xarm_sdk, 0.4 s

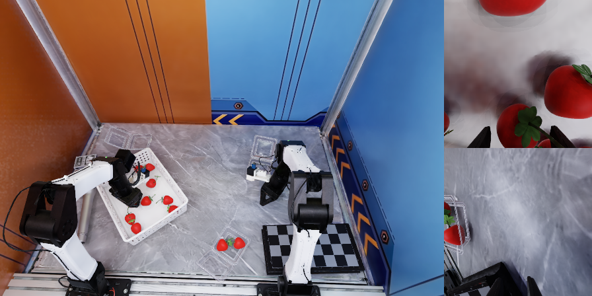R 300 -243 79, -31 38 -87, 74 -47 -47, 22. L 303 271 40, 0 0 -100, -50 -86 0, 54. Camera -141 -108 920, 64 3 -77, 3 -100 -1
right.set_servo_cartesian([299.6, -243.4, 78.9, -151.7, -8.0, 53.2])
right.set_gripper_position(203)
left.set_servo_cartesian([303.3, 270.9, 40.2, -180.0, -0.1, -30.2])
left.set_gripper_position(486)

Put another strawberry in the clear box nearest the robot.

right.set_servo_cartesian([299.8, -243.6, 79.0, -151.8, -8.0, 53.3])
left.set_servo_cartesian([303.0, 271.0, 29.4, -180.3, 0.8, -30.4])
